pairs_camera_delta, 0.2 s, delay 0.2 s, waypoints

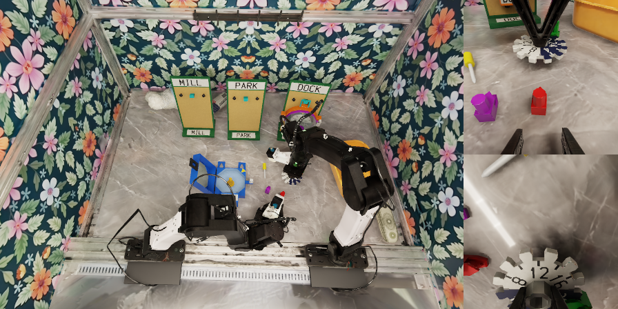R 233 74 1044, 1 51 86, 50 -74 44, 21. L 170 187 1009, 49 -54 68, 86 43 -27, 31. Camera 990, 0 -51 -86

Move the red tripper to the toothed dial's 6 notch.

R: position x=+0 y=-1 z=+0 rotation rx=-0.2 ry=+0.3 rz=+0.1 grip=-11 | L: position x=-3 y=-2 z=-5 rotation rx=+0.8 ry=-0.9 rz=+0.9 grip=+1
